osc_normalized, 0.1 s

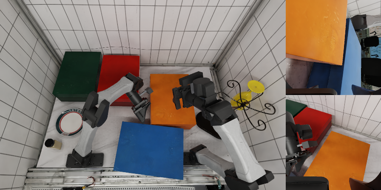R 244 -197 285, 70 31 -65, 40 -92 0, 74. L 194 -8 118, -65 -58 -50, -53 -12 84, 74. Camera -87 -1 959, 46 -2 -89, -1 -100 1

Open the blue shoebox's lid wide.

[0.000, 0.000, 0.000, 0.000, 0.000, 0.000, -1.00, -0.002, -0.002, -0.003, 0.000, 0.000, 0.000, -1.00]
